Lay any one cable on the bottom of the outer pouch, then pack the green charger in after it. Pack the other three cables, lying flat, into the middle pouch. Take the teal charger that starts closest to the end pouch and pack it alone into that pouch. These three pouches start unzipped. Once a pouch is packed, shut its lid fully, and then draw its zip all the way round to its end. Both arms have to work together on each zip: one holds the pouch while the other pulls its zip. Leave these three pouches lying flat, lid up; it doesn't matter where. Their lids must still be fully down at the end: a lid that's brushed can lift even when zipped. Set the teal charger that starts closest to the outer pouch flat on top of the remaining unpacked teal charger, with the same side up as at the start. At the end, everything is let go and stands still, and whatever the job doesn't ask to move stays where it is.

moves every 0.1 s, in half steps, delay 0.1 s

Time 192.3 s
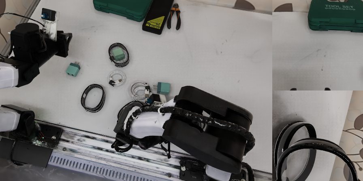C565 R543663304577547544541412522071 L437648378527542587596499471027

R502490502499498494500
R500492502
R500496502
hold
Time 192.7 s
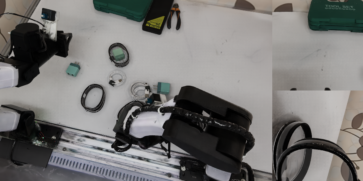C565 R543662303578545544539411522071 L437648378527542587596499471027

hold
hold
hold
hold
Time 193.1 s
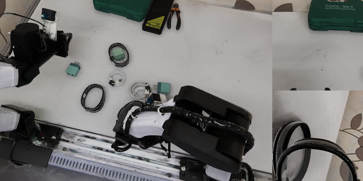C565 R543662304578545544539410522071 L437648378527542587596499471027

R500500500500500500522
R500500500500500500522
R500500500500500500515
hold
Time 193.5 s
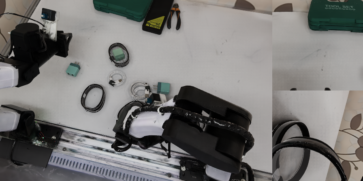C565 R543661304578544544538410522092 L437648378527542587596499471027

hold
hold
R489506494
R477510486
R467500480
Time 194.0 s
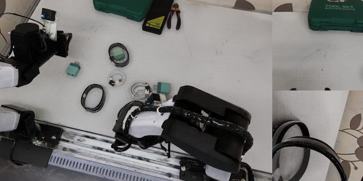C565 R542662304578543545537410522093 L437648378527542587596499471027

R464488473
R477474476494506511500
R492468479488508519500
R507470484479508529500
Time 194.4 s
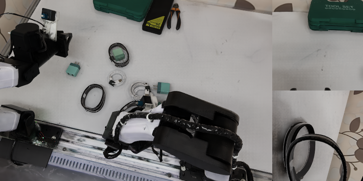C565 R537660302576546547540411523093 L437648378527542587596499471027

R510474490475506536500
R515486495470504541500
R516498497468500541500
R514512497465498548500
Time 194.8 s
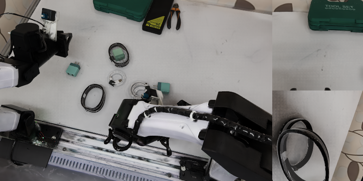C565 R539655302568561540554421528093 L437648378527542587596499471027

R504518501466496552500
R496524501465494556500
R486528501467490558500
R480532500468488560500
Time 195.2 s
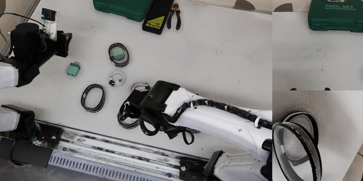C565 R544654302552582525573443537093 L437648378527542587596499471027

R471532500468488562500
R466530503470488563500
R460528504473486565500
R460526504475486567500
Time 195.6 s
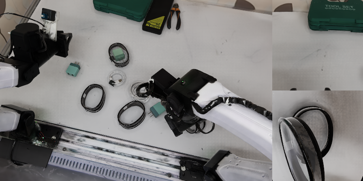C565 R545657302534594511584465542093 L437648378527542587596499471027

R458522507477486568500
R461516510480486570500
R460512513482486569500
R464508516485484566491
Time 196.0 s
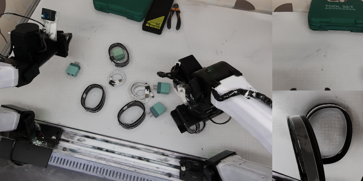C565 R546660301509600495590494543093 L437648378527542587596499471027

R467508519488484562491
R470506521493484555495
R468500521502486540500
R468494521509488531500
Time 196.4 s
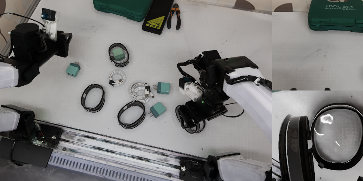C565 R546662301487598483589519542085 L437648378527542587596499471027

R470490523513490524500
R474492522512494520500
R476492523512496516500
R478492523512496516500
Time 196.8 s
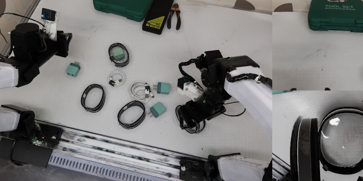C565 R544662300482597482586525545085 L437648378527542587596499471027

R482492522513498512500
R486494521510498510500
R491496516509500504500
R496496511507500503500
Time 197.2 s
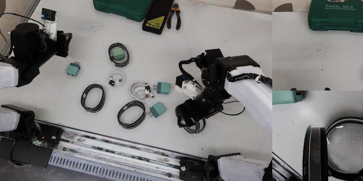C565 R542662303477596485584527547085 L437648378527542587596499471027

R499498504
hold
hold
hold
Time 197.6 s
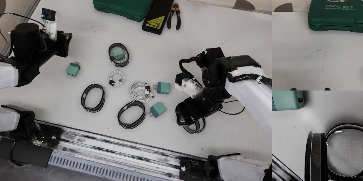C565 R542661304476596487584527548085 L437648378527542587596499471027

hold
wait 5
R504502497498502498460
R504502497498502498460
R502502498498500498463
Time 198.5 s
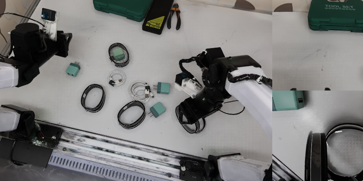C565 R542661304476596487584527548045 L437648378527542587596499471027

R502502498498500498483
R502502498498500498491
hold
hold
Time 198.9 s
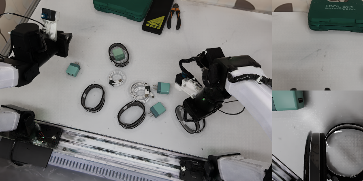C565 R542661304477596487584527548029 L437648378527542587596499471027

hold
R502498498498500500493
R502496498498500500493
R502494498500500500492
R500492500
R500486500500500500494
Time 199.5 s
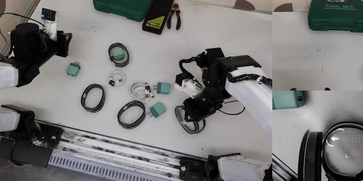C565 R542661303477596486584527548020 L437648378527542587596499471027

R500480502
R500472502500500500491
R500468500500500500492
R498470500503514495493
